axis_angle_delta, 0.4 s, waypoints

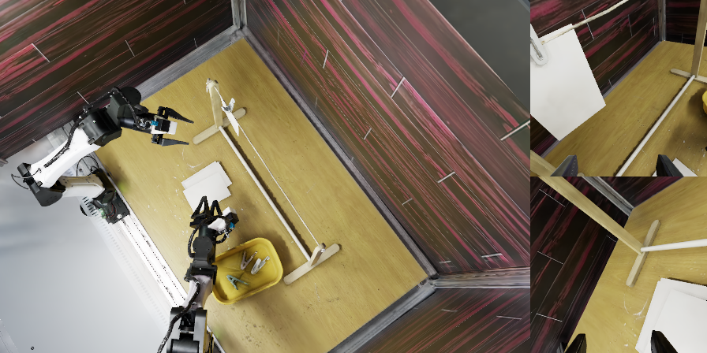R 278 45 158, 58 79 -17, 42 -47 -78, 44. L 334 201 383, 69 -65 -32, -73 -64 -25, 54. Camera 261 -276 1675, 13 19 -97, 82 -58 0

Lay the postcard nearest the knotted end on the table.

right position: 7.9 1.7 7.5; rotation: 0.04 -0.94 0.35 36.0; gripper: 4.4
left position: 3.3 0.6 5.0; rotation: 0.34 -0.51 -0.79 8.7; gripper: 5.5
